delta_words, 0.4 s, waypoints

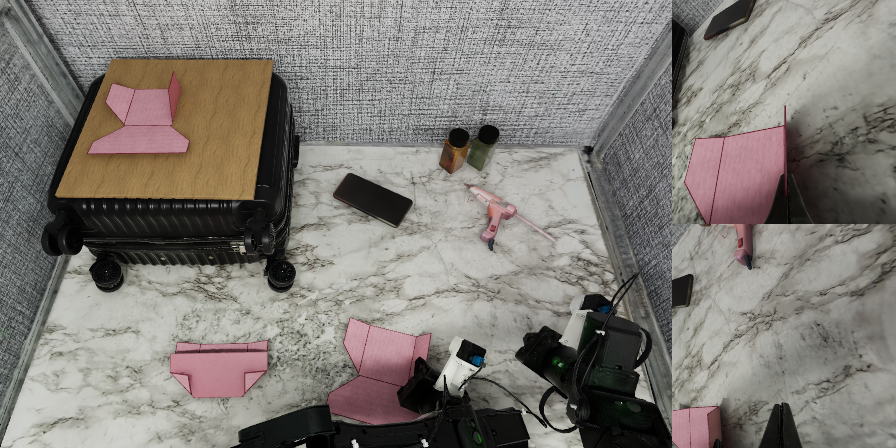R 310 769 257, -10 74 66, 79 46 -40, 0. L 136 838 236, -12 54 83, 83 52 -22, 0. Camera 862, -1 85 53, 100 1 0

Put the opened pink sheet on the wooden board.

R right 0 tipaway 0 L left 8 up 2 away 1 tipnear 7 tipright 23 close 1
